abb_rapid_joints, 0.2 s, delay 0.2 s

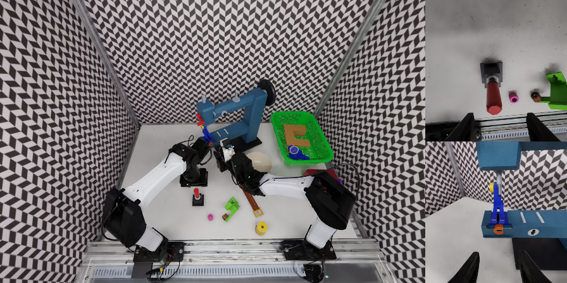R joints 50 100 55 32 21 5, 372 43 200, 86 46 -23, 48 -88 0, 50. L joints -33 87 75 -73 2 -31, 229 149 156, 4 -8 -100, -3 -100 8, 57. Camera -120 72 884, 63 1 -78, -1 -100 -2
T_ROB_R: MoveAbsJ [50.1,99.6,54.8,31.7,20.9,4.6], vmax, fine, tool0;
T_ROB_R: g_MoveTo 49.6;
T_ROB_L: MoveAbsJ [-33.2,86.7,74.5,-73.3,1.9,-31.3], vmax, fine, tool0;
T_ROB_L: g_MoveTo 57.4;

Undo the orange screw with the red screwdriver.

T_ROB_R: MoveAbsJ [50.4,99.2,55.3,32.3,22.6,4.9], vmax, fine, tool0;
T_ROB_R: g_MoveTo 48.4;
T_ROB_L: MoveAbsJ [-35.1,88.0,76.3,-77.5,-0.7,-33.6], vmax, fine, tool0;
T_ROB_L: g_MoveTo 57.5;
